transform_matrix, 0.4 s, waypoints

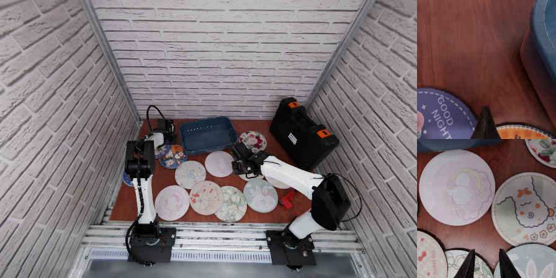R 301 -95 118, 42 7 -90, 18 -98 1, 28. L 546 305 32, 58 -6 -82, -13 -99 -1, 0. Camera -127 59 886, 63 1 -78, 2 -100 1
right matrix: 0.889 0.179 0.422 0.301 0.165 -0.984 0.072 -0.095 0.428 0.006 -0.904 0.118; gripper: 0.028
left matrix: 0.808 -0.127 0.576 0.546 -0.111 -0.992 -0.063 0.305 0.579 -0.013 -0.815 0.032; gripper: 0.000

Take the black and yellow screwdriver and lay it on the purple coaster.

right gripper: 0.027
left matrix: 0.822 -0.156 0.547 0.541 -0.128 -0.988 -0.090 0.301 0.555 0.004 -0.832 0.009
